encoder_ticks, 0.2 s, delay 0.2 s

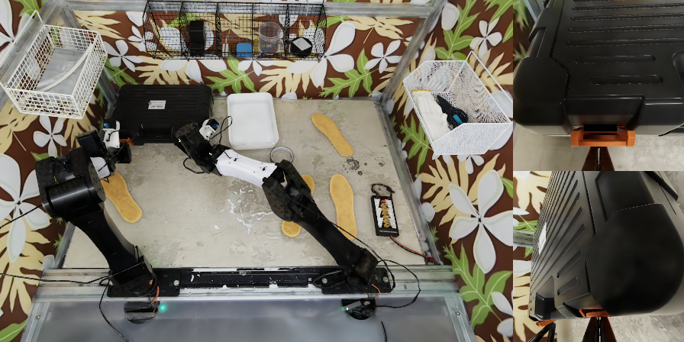R joints 53 153 131 -9 18 77, 466 226 72, 74 45 -50, -18 -58 -79, 0. L joints 24 111 54 20 21 15, 461 451 46, 82 -2 -57, -2 -100 0, 0. Camera -147 8 871, 52 -3 -85, -2 -100 2
2646,3794,3540,1949,2258,2920,0,2327,3315,2662,2274,2287,2218,0

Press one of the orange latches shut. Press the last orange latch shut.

2638,3857,3656,1878,2255,2903,0,2323,3315,2694,2254,2277,2205,0
